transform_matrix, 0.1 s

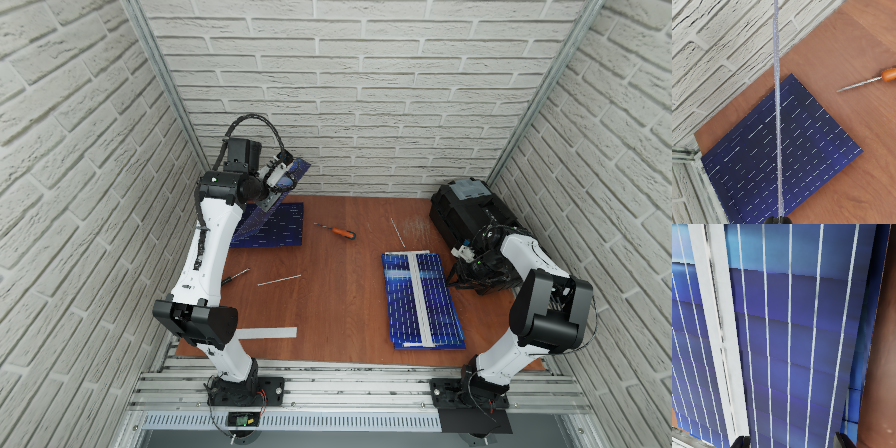R 279 -310 103, -2 43 -90, 0 -90 -43, 40. L 430 245 363, 72 -10 -69, -50 -76 -41, 2. Camera -122 63 878, 64 0 -77, 1 -100 0
right matrix: 1.000 -0.005 -0.021 0.279 0.005 -0.905 0.425 -0.310 -0.021 -0.425 -0.905 0.103; gripper: 0.040
left matrix: 0.484 -0.504 0.716 0.430 -0.644 -0.759 -0.099 0.245 0.593 -0.413 -0.692 0.363; gripper: 0.002

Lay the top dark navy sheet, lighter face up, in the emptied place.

right matrix: 1.000 -0.005 -0.022 0.279 0.004 -0.905 0.425 -0.310 -0.022 -0.425 -0.905 0.103
left matrix: 0.733 -0.370 0.570 0.397 -0.342 -0.926 -0.161 0.209 0.587 -0.077 -0.806 0.347; gripper: 0.001
